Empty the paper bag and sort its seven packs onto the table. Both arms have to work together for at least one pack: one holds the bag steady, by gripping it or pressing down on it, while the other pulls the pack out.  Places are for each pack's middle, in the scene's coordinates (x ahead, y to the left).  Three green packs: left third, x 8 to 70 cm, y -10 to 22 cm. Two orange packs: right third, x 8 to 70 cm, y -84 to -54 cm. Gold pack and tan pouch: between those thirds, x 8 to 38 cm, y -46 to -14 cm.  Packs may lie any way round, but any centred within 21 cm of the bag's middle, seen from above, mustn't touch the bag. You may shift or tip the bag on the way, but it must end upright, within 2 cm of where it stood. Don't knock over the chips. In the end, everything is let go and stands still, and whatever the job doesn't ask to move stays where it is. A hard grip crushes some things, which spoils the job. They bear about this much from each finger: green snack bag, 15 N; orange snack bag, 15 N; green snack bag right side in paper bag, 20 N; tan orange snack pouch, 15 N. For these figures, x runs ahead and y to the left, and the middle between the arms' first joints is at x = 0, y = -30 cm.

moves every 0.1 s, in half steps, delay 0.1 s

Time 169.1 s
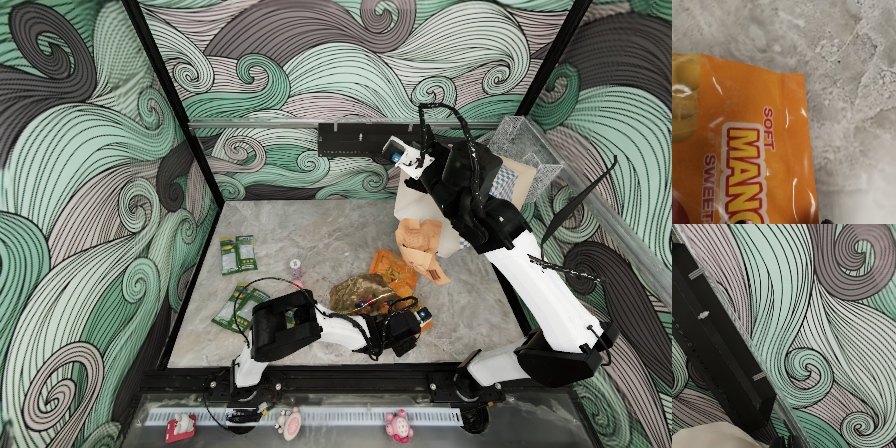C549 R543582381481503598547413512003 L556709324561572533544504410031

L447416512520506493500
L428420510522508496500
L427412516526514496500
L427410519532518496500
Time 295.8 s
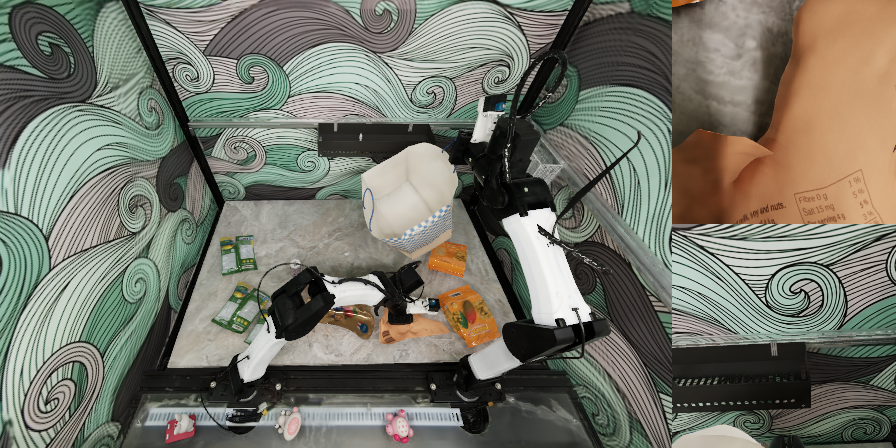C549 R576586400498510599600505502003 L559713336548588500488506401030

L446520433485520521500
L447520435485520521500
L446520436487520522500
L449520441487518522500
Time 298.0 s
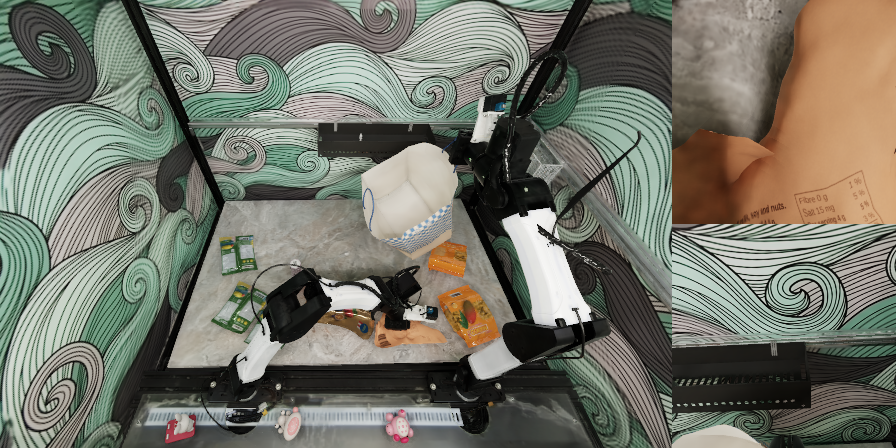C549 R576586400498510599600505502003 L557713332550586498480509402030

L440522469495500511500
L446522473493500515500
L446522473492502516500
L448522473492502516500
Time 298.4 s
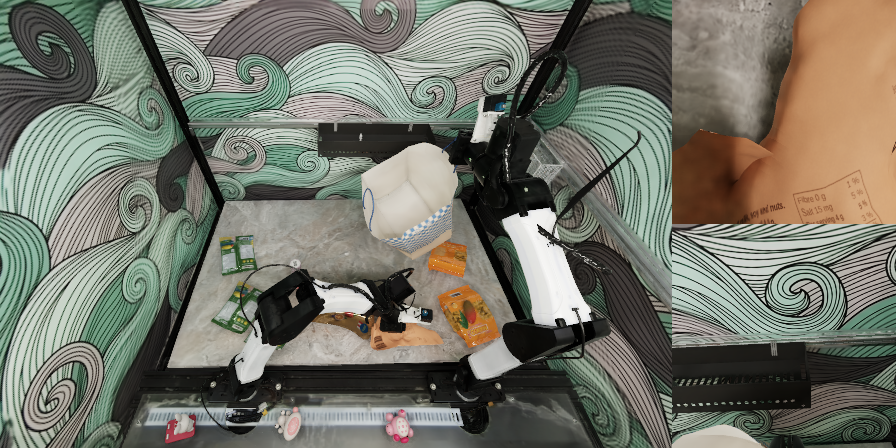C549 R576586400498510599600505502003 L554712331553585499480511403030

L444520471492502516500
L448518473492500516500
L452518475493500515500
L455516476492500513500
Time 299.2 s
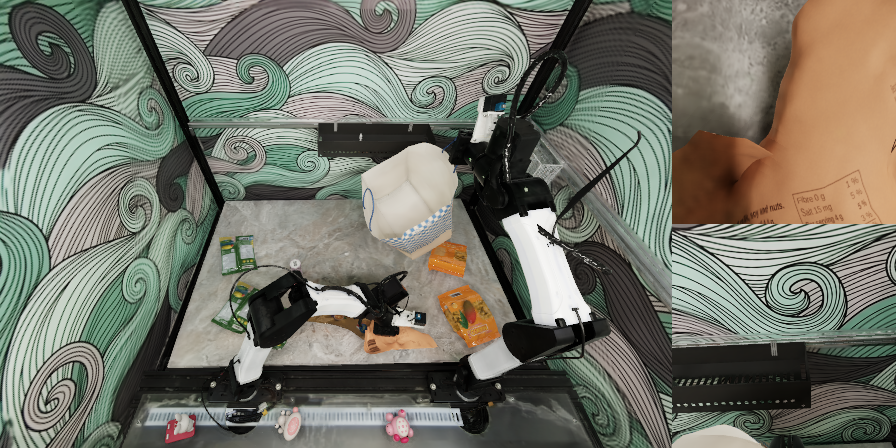C549 R576586400498510599600505502003 L548712328552586499480511403030

L466514480494500512500
L468512484492500513500
L468512484492500513500
L500500500500500500500
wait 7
L502474499
L504450499
L504420499
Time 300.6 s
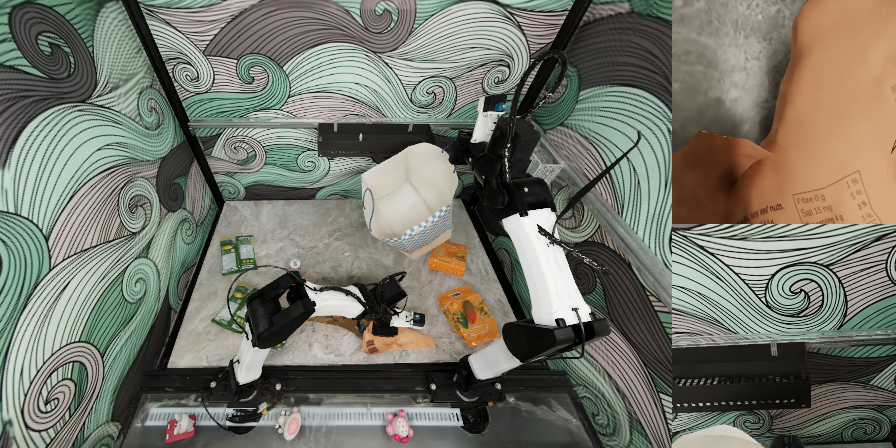C549 R576586400498510599600505502003 L547712328551586498480510403030

L506392501
L510394503502500493500
L504378502503500490500
L497370502503500490500
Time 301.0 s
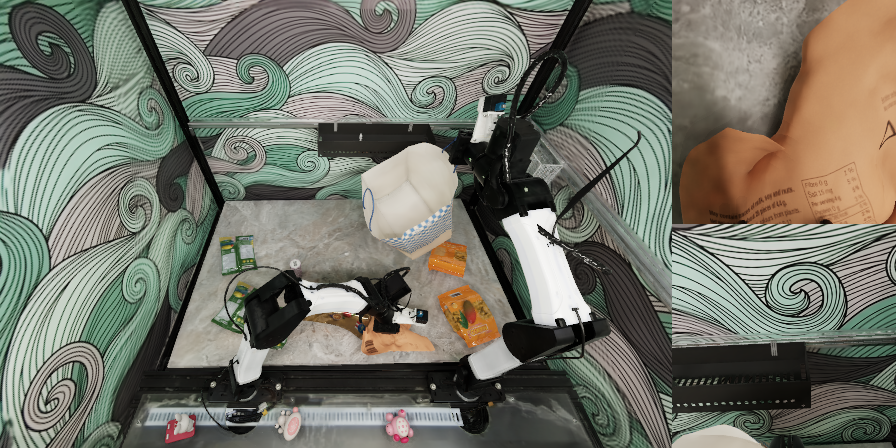C549 R576586400498510599600505502003 L547706328548588497480508402030

L494370502503500490500
R511500495499504508497 L475372506503492490500
R523500488497508517497 L450382507501482492500
R531500485497510522497 L439394508500478493500
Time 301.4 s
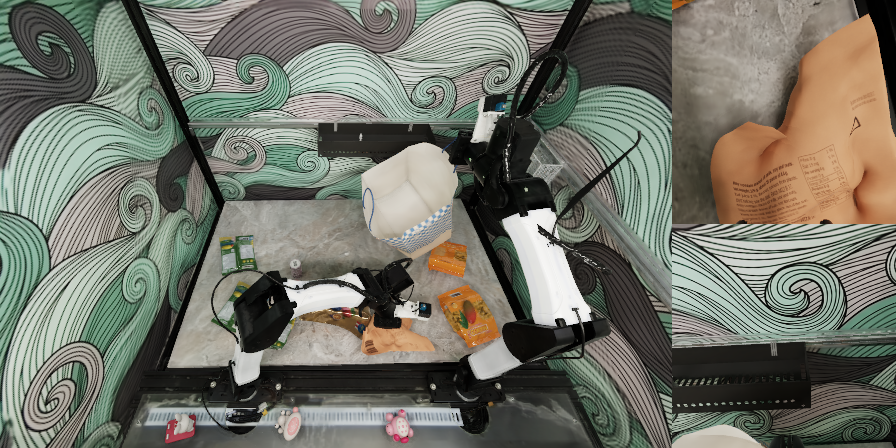C549 R577586401498510599600507501003 L545694327548588498480508402030

R534510485491512521497 L425410513500472493500
R529520486488510521497 L412430512498468497500
R526526488485510521497 L405444510497466500500
R519526491487508517497 L429450507499472498500
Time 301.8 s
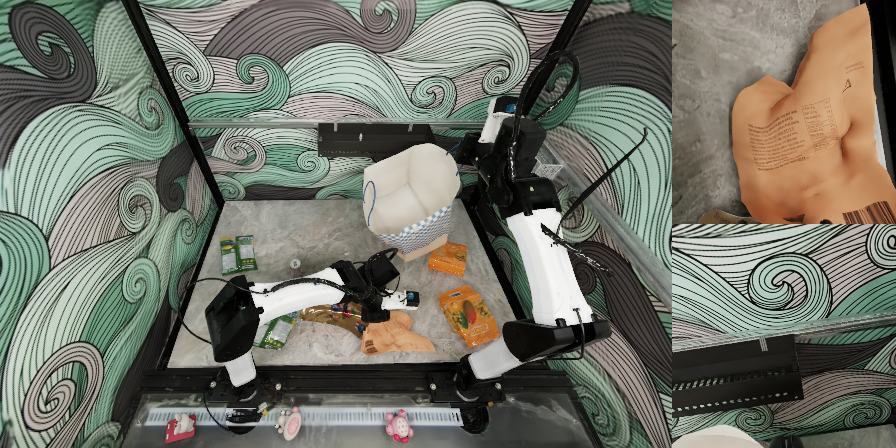C549 R582588400502514599599516495003 L534684328548587503492508401030

R518534494483508515497 L430448509499472496500
R517544500482510516497 L425448510499472496500
R521554505479512515497 L409448512499468496500
R516552508479510513497 L427450509501474494500
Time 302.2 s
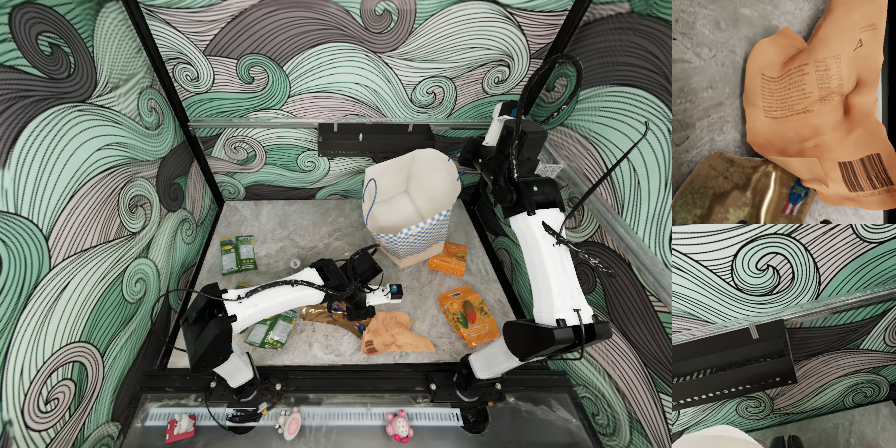C549 R584591399505520598597522491003 L523680330546588508505506400030

R517562513478510511497 L428450506499474496500
R519568516477510512497 L425454505498472497500
R521574515475510513497 L410456509497468500500
R517568513478508511497 L426458504499474498500
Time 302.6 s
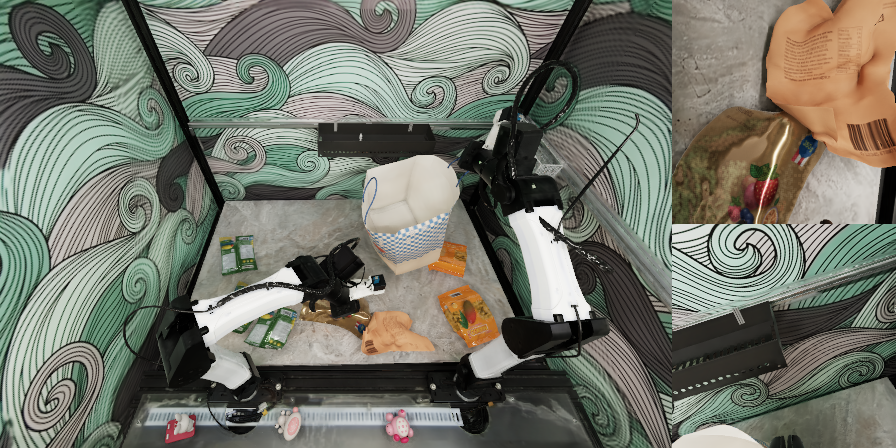C549 R587597400508528596595526485003 L512676331545588513519505402030

R514574512475508510497 L425458503500474497500
R512582513473508510497 L420460502499474498500
R513590515470510510497 L409460504499470498500
R512584513473508507497 L424462501499476498500
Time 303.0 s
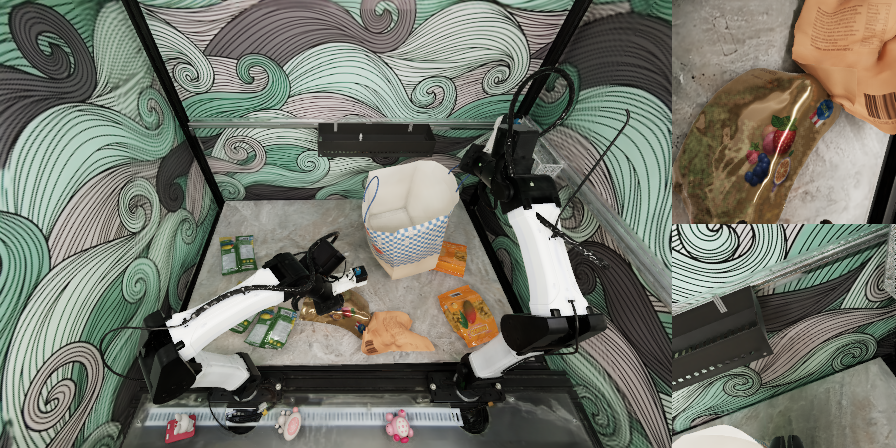C549 R589603402510535593593529479003 L501671333542589518531504405030

R511578512475508506497 L435466496499480498500
R512570506476508505497 L444472494497482500500
R512564506479508505497 L448472496499482498500
R511562505481508504497 L455470496500484497500
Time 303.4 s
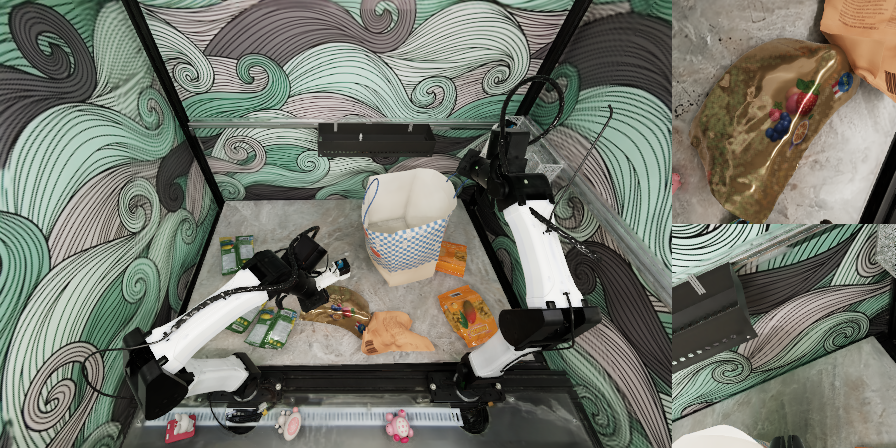C549 R591609403512542590592529474003 L491669334539590521542503409030

R509558506481506504497 L463468497504488495500
R508556504482506503497 L470470497504490495500
R508552504482506503497 L474470499504492495500
R507548502484506502497 L476470498504492495500
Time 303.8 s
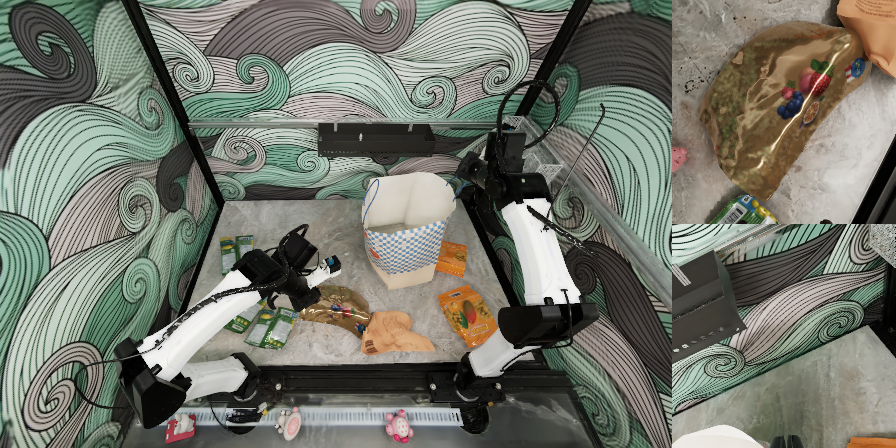C549 R592613404513546588591530471003 L486668334536591522547502412030

R507548502484504502497 L477468499505492494500
R508548504484504502497 L479464498507494492500
R507546502485504503497 L485464496507496492500
R504544502487504502497 L490466497507498492500
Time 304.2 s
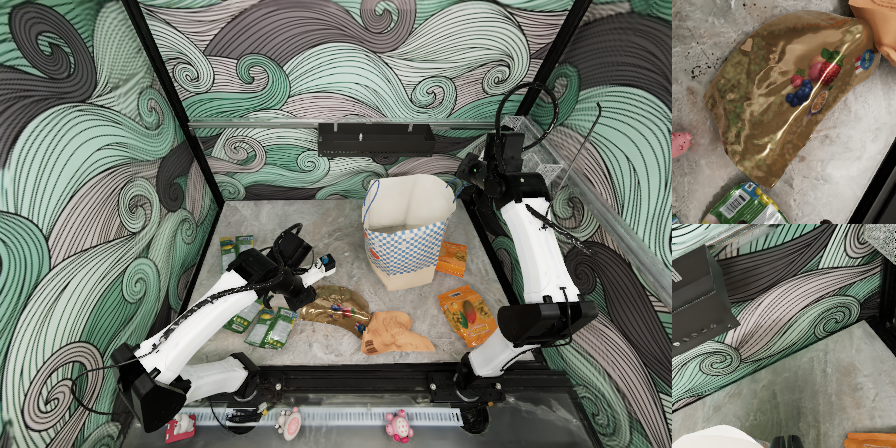C549 R593615404514548587591529469003 L483668334535591522551502414030

R501540502487502502497 L496468498507500492500
R501538502488502501497 L499468498507500492500
R501536502488502501497 L499466498509500491500
R501536502488502501497 L500466500509500491500
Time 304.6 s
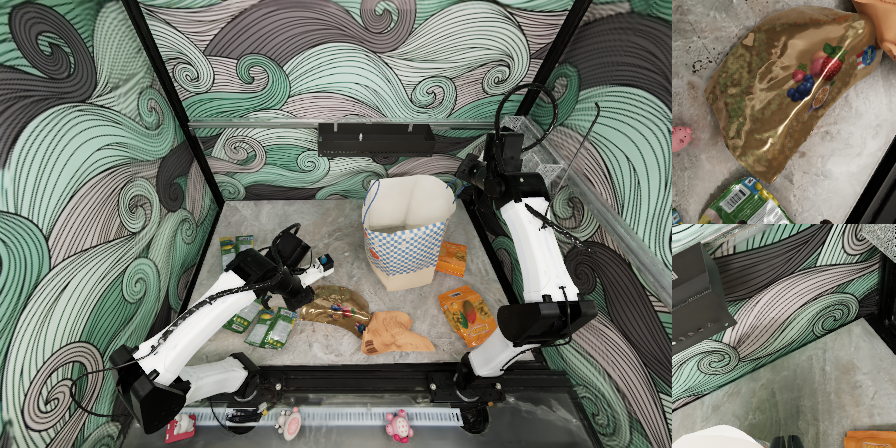C549 R593615404514548586590530469003 L482667334534591522551502414030

R501532502488502501497 L500470500509500491500
R500524500491502501497 L502478499505500494500
R500514500 L502492499
hold
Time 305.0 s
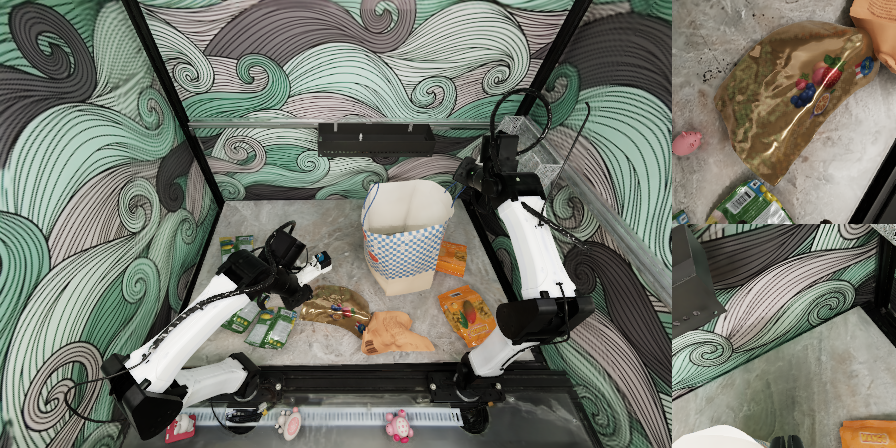C549 R593620404514553584590529467003 L481663334537589526552503414030

hold
hold
hold
R500516497504498499497
R500532497509496499497
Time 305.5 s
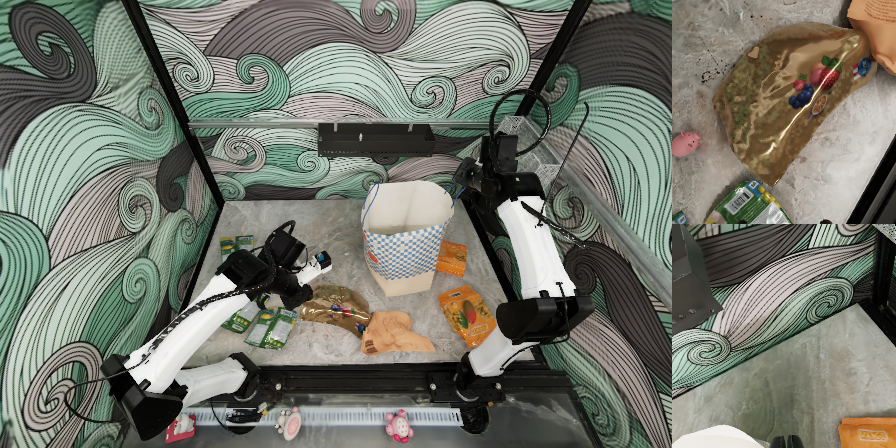C549 R593621404515554583590529466003 L482663333538589526551503414030

R500522497510496497497
R500488500519494499497
R498476501522494499497
R498480501519494499497
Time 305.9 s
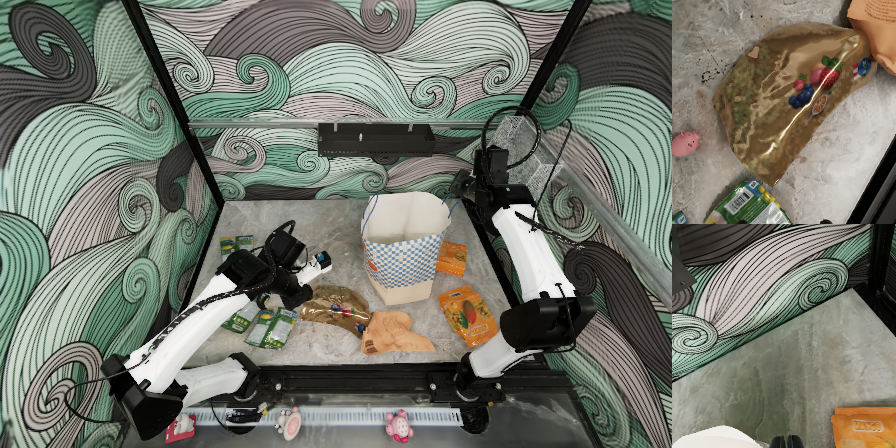C549 R594630404515556582590527465004 L482663333538589526552503414030

R497484500516494498497
R495488504512494499497
R497492502512494499497
R496496501509494499497
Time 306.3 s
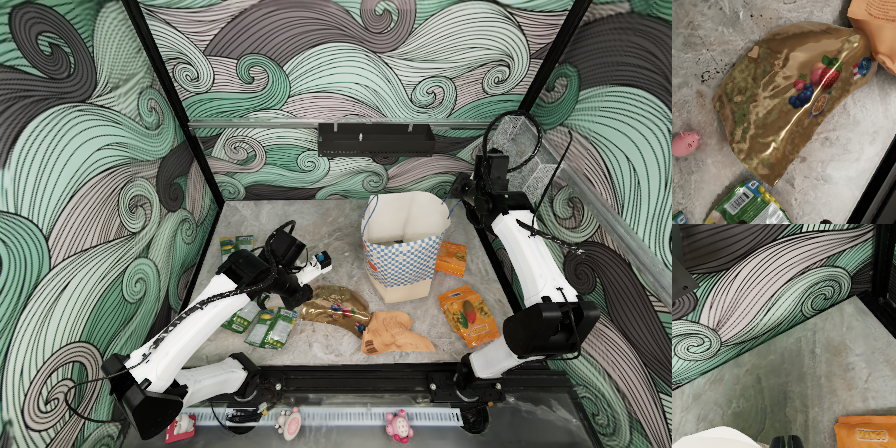C549 R594631404515552584590529466004 L482663333537589525552503414030

R496500498507494500497
R494504499504494499497
R494504499503494498497
R494502499
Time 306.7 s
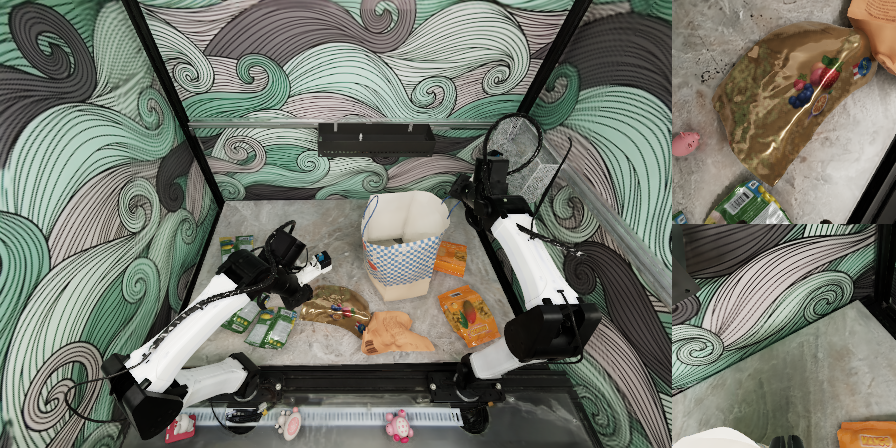C549 R594632404515549586590530467004 L482663333537589525552503414030

R496502498
R496502498
R495502496
R495502496
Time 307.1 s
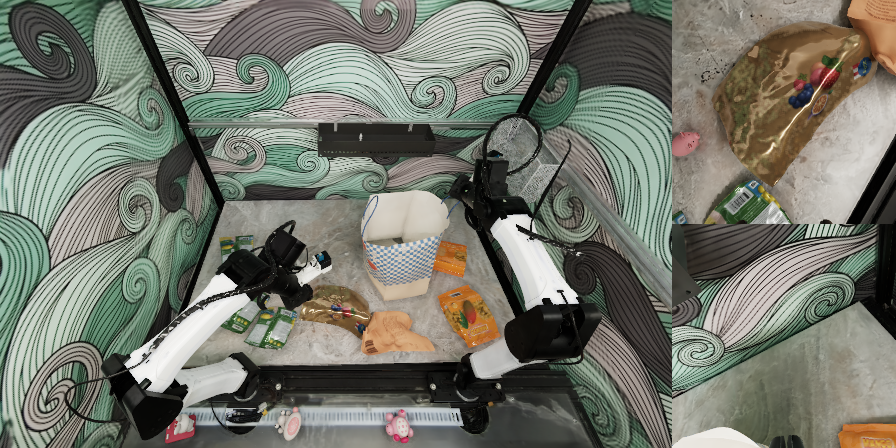C549 R594632404515549586590530468004 L482663334537589525552503414030

R496502498
hold
hold
hold
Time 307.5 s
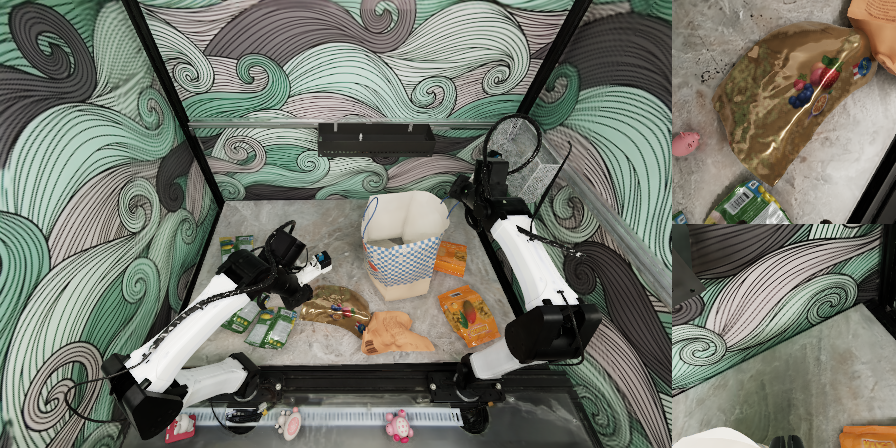C549 R593632404514548587590530469004 L482663334537589525552503414030

R500502497
R500502497
R500502497
R502502496
R500502497
R500502497
hold
R500502497
R500502497
R500502497
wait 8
R500502497498500501516
R500500497498500501516
R499498496500500500530
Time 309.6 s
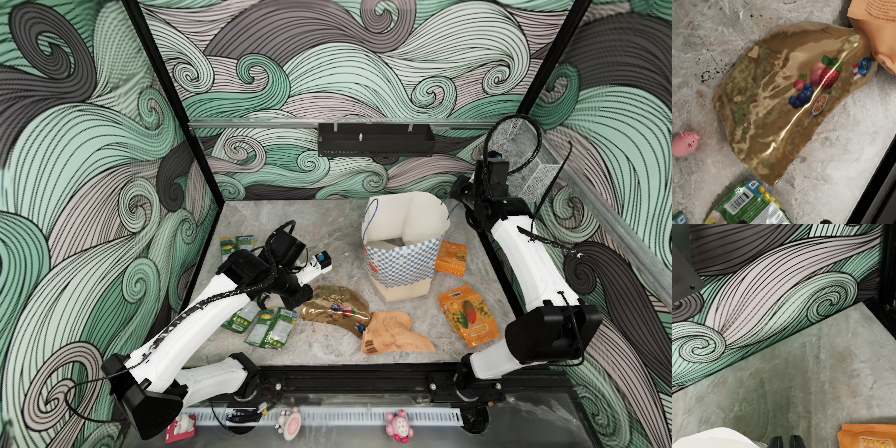C549 R593633403513550585591528469011 L482663334537589525551503414030

R500482500507500502519
R496456481511500502514
R492434459511502502505
R488414439514502502507
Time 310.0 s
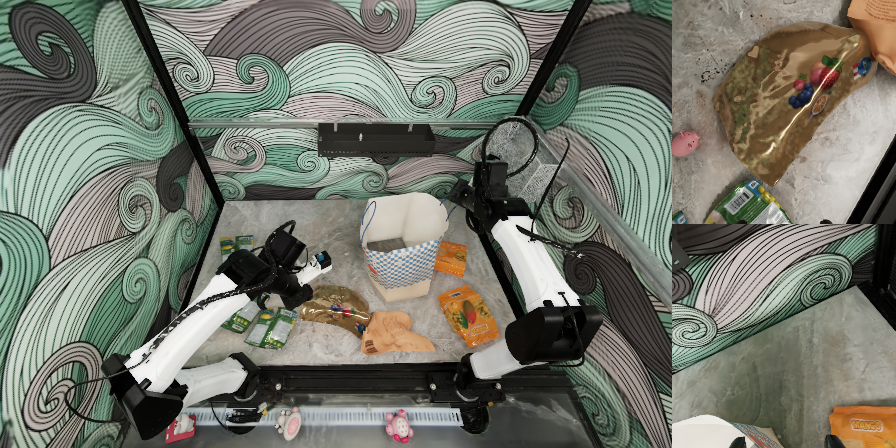C549 R593635400513555583591527468038 L482663334537589525551503414030

R485398432517502503505
R483386429517502503500
R484382427514504502500
R487386425512504503500
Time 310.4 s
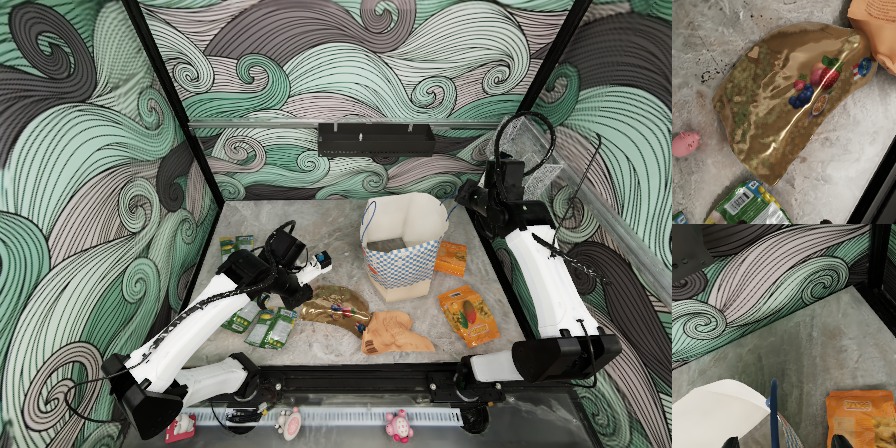C549 R591623389512553584591527470043 L482663334537589525551503414030

R489392424510506503500
R495428446507506502500
R499458471506506501500
R501486494504506502500
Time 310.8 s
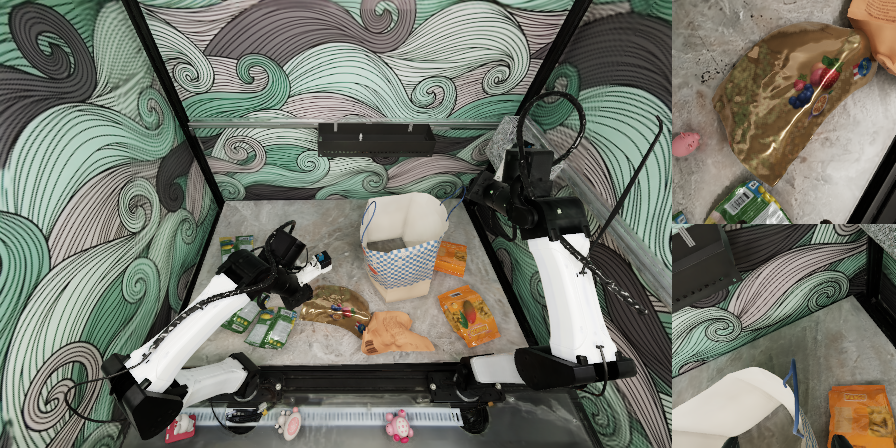C549 R589609378511550586592528471043 L482663334537589525551503414030

R500488507504506502500
R498482511510504503500
R498476514512504503500
R496476515512504503500
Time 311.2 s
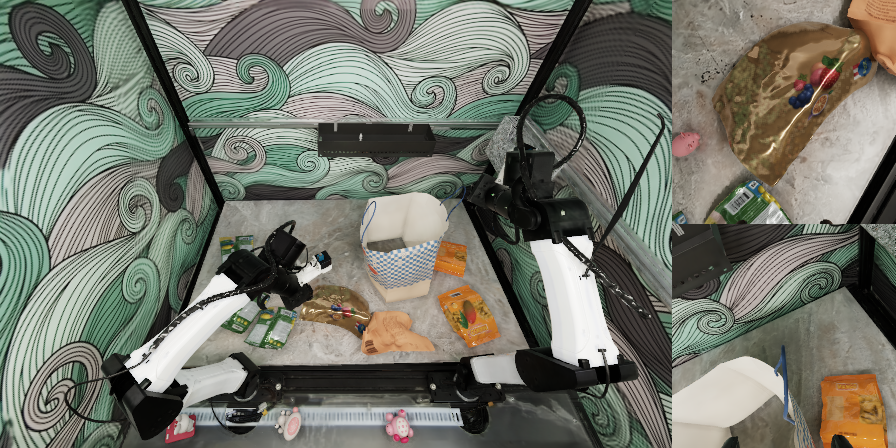C549 R590610376513553584591527469043 L482663334537589525551503414030

R499476516511502502500
R499480513510502503500
R500486510506502501500
R500494507
